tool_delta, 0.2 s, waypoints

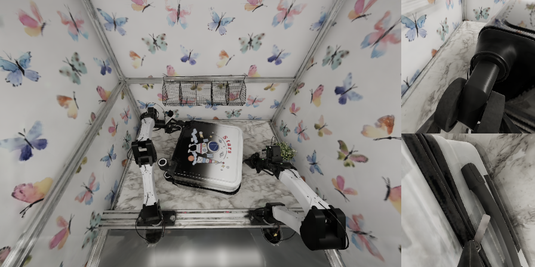R 271 753 394, -53 68 50, 46 73 -51, 0. L -160 712 642, 90 38 22, 25 -2 -97, 61. Camera 897, 0 78 63, 100 0 0

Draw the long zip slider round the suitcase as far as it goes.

R514492509495487482500 L498500498499500499462
